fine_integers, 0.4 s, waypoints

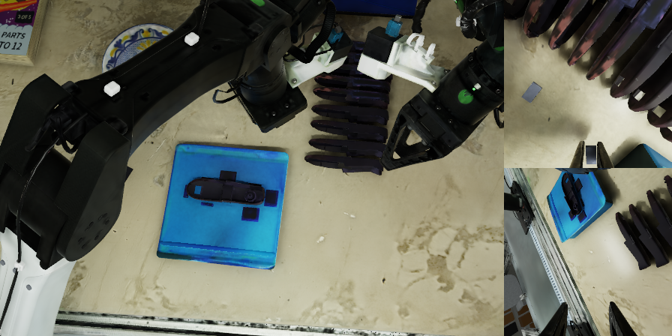R 255 -130 138, -34 56 -76, 59 -50 -63, 39. L 349 14 32, 1 -10 -100, -86 -51 4, 9. Camera 3 2 860, 31 4 -95, 1 -100 -4
25496,-13009,13787,-22426,-9415,1311,3884,34903,1409,3236,26635,-15108,882,891

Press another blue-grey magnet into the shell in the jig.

25484,-12999,13794,-22418,-9409,1311,3764,31171,3263,6691,28837,-10002,1959,0
